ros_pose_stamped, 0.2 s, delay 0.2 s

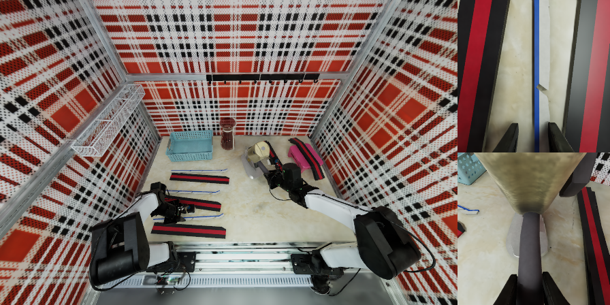R 377 -141 114, 73 37 -58, 45 -90 0, 24. L 185 290 20, 4 -41 -91, -100 -6 -2, 30. Camera -43 58 798, 64 1 -77, 1 -100 0
right_pose: {position: {x: 0.3773, y: -0.1414, z: 0.1137}, orientation: {x: -0.865, y: -0.203, z: -0.447, w: 0.107}}
right_gripper: {position: 0.0239}
left_pose: {position: {x: 0.1847, y: 0.2901, z: 0.0202}, orientation: {x: 0.710, y: -0.672, z: 0.159, w: 0.135}}
left_gripper: {position: 0.0298}

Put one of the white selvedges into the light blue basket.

right_pose: {position: {x: 0.3739, y: -0.1450, z: 0.1070}, orientation: {x: -0.872, y: -0.201, z: -0.434, w: 0.100}}
right_gripper: {position: 0.0000}
left_pose: {position: {x: 0.1735, y: 0.2873, z: 0.0164}, orientation: {x: 0.711, y: -0.670, z: 0.156, w: 0.145}}
left_gripper: {position: 0.0304}
